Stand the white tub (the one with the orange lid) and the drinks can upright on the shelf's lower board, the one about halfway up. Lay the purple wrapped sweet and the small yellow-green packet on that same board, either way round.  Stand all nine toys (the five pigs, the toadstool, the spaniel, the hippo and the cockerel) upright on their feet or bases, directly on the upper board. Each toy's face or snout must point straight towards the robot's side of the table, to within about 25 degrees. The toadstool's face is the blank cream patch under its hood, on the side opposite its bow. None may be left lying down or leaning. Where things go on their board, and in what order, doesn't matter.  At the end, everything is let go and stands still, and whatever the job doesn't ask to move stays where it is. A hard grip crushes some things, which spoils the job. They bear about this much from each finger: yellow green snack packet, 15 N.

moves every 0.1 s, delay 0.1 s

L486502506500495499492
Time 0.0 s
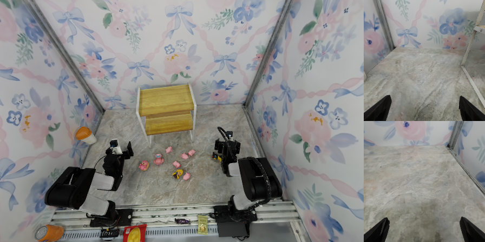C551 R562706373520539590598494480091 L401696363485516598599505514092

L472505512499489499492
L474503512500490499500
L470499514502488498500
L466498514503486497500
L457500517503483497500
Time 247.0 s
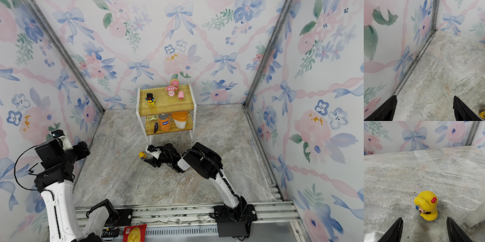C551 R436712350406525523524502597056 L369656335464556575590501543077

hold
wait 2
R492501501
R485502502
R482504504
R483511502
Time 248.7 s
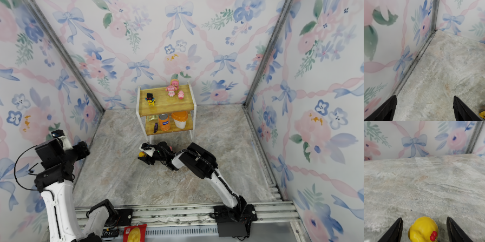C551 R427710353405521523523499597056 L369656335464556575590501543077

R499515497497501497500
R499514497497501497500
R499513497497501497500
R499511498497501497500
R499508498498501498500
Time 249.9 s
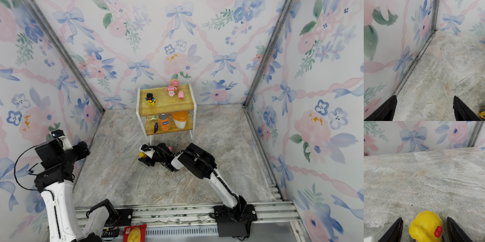C551 R427714352406524523524501597055 L369656335464556575590501543077

R500499500500500500493
R500499500500500500493
R500499500500500500493
R500499500500500500493
R500499500500500500493
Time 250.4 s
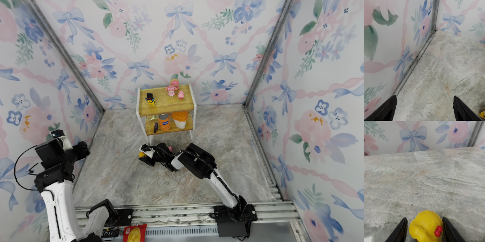C551 R427715352406525523524501597043 L369656335464556575590501543077

R500499500500500501493
R500499500500500501493
R500498500500500501493
R500498500500500500495
R500498500500500500495
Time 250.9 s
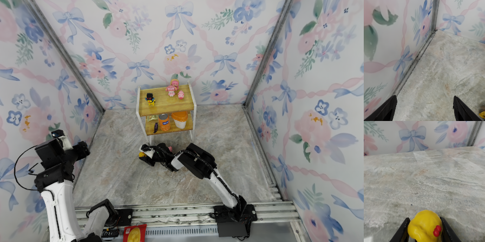C551 R427715352406525524525502597037 L369656335464556575590501543077

R500499500501500500506
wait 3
R502486500
R504473501501500501500
R507452504500502500500
R510432507500504500500
R515418508500506500500
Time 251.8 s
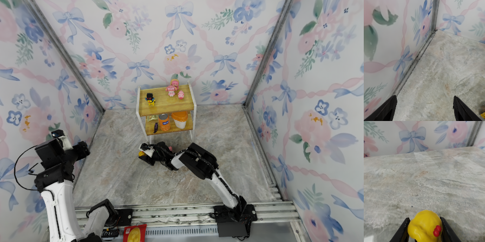C551 R427709353406526524525502597037 L369656335464556575590501543077

R519418507499507499500
R524427504497508497500
R528434503495508495500
R534436503495510495500
R538435504495511495500
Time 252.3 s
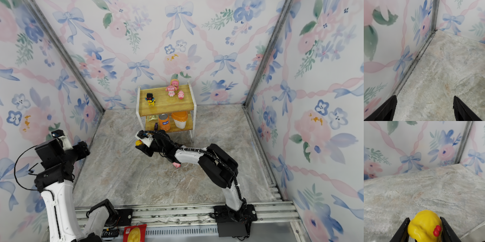C551 R432678353408525530531501595037 L369656335464556575590501543077

R543435505495513496500
R546437506494514497500
R550441509494516498500
R553445511494518498500
R556448515494520499500
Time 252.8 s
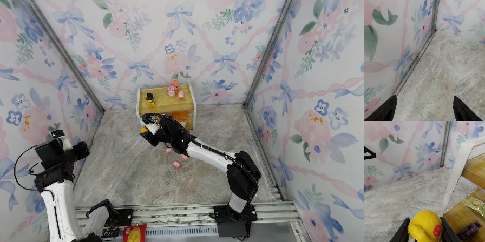C551 R446652356414528543545504589037 L369656335464556575590501543077

R558449518494521500500
R557449523495523502500
R556449526495524502500
R546452536498524502500
R537455544499523502500
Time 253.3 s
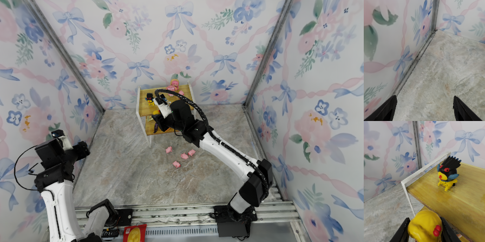C551 R465630366427528563567508574037 L369656335464556575590501543077

R519474550500519500500
R505498551499515497500
R497512548498512495500
R499512533498508496500
R499505532501507498500
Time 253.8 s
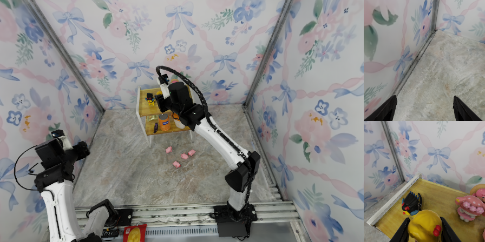C551 R467620384441526576580508559037 L369656335464556575590501543077

R499500533504507498500
R497497534505506499500
R497506534504506498500
R498510530503505497500
R500507526504505498500
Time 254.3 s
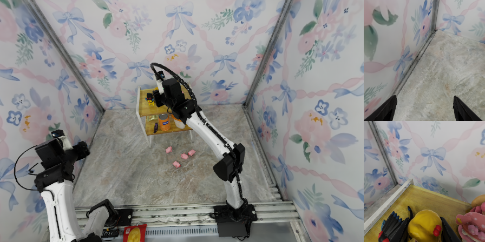C551 R463623396446526580584506555037 L369656335464556575590501543077

R501502521504504498500
R502501517504503499500
R503499514504502500500
R503501512503502500500
R502502512503502500500
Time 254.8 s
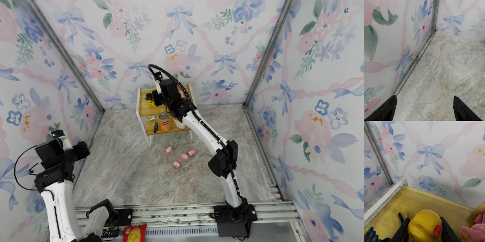C551 R461627401449526582585504553037 L369656335464556575590501543077

R501504512503502500500
R501505512503502500500
R503502511503501500500
R503502509
R503505508
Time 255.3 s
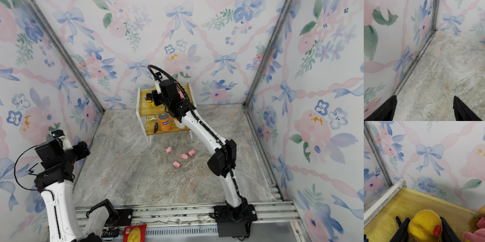C551 R460628403449525582585504552037 L369656335464556575590501543077

R503506508
R502507507
R503505506
R503504506
R503504506
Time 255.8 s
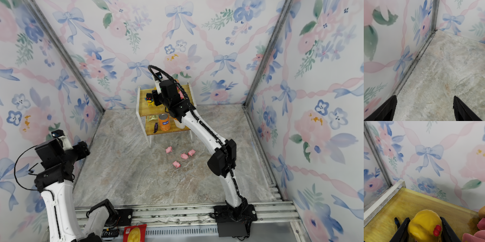C551 R460629403449525582585504552037 L369656335464556575590501543077

R503503506
R503503505
R501503504
R500503502
hold
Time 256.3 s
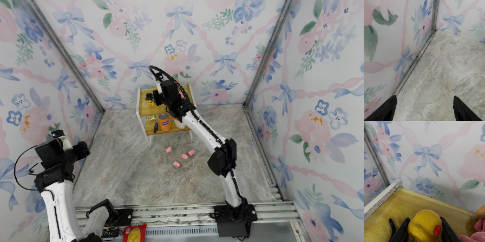C551 R461629405450524583586502551037 L369656335464556575590501543077

hold
hold
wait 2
R500503500
R500505500
R500506500
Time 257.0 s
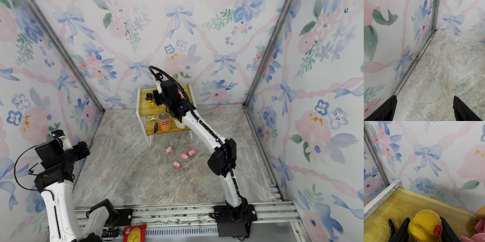C551 R461630405450524583586502551037 L369656335464556575590501543077

R500503499
R501500498
R502501497
R503501496
R503501496
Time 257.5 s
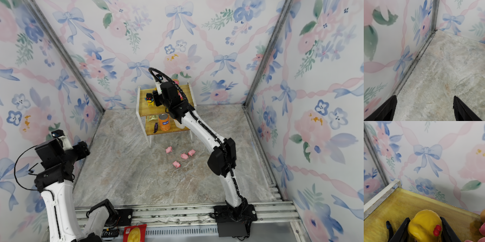C551 R460631406449522583586502551037 L369656335464556575590501543077

R503501496
R503501496
R503501496
R503501496
R503501496
R503501496
R502501497
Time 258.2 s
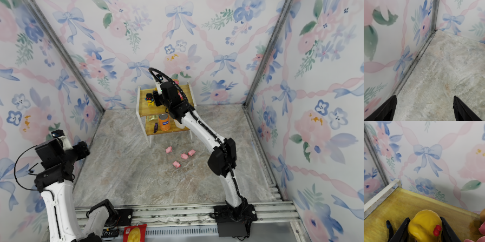C551 R461631406449523583586502551037 L369656335464556575590501543077

R501501498
hold
R500501500500500500515
R500501500500500500515
R500499500501500500509
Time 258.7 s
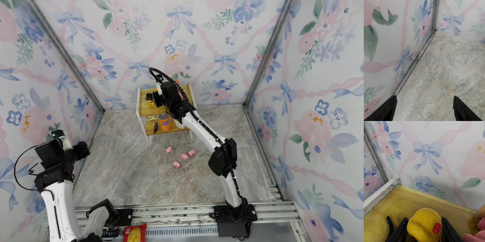C551 R461633405450526583586502551046 L369656335464556575590501543077

R499489501503500502500
R499486501504500503500
R499487501504500503500
R499487501504500503500
R499488501504500502500
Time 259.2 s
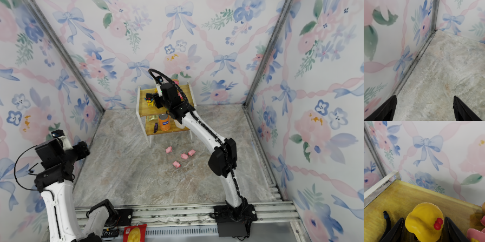C551 R461635405450527582586502551051 L369656335464556575590501543077

R500490501503500502500
R500492500
R500494500
R500495500
R500496499
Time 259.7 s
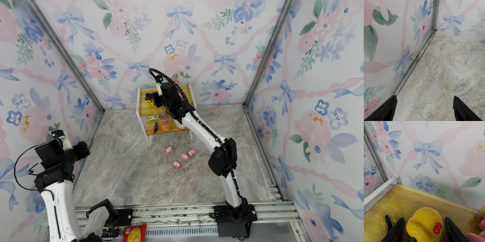C551 R461633405450525583586502551051 L369656335464556575590501543077

R500497499
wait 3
R502495496
R503489492
R506483487
R508479483
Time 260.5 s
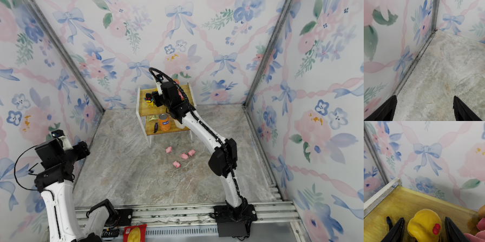C551 R461631405450523583586502551051 L369656335464556575590501543077

R514479476498500499500
R517481470496501499500
R521493465491503500500
R523509462487505501500
R521525465484506501500
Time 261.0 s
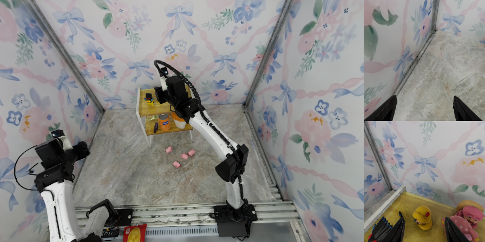C551 R469616395450520584586504551051 L369656335464556575590501543077

R521536468482507501500
R522539470481508501500
R524540468481509502500
R518533476485508501500
R517535477485508502500
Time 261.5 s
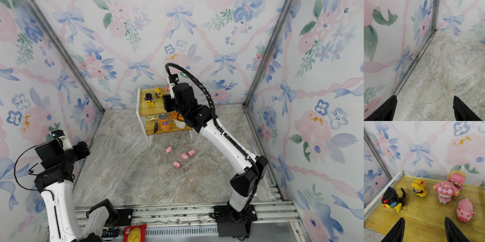C551 R480620381455531584589514543051 L369656335464556575590501543077

R517540477484509502500
R520551473481509501500
R515543479484508500500
R513543480484508500500
R513548480484509500500
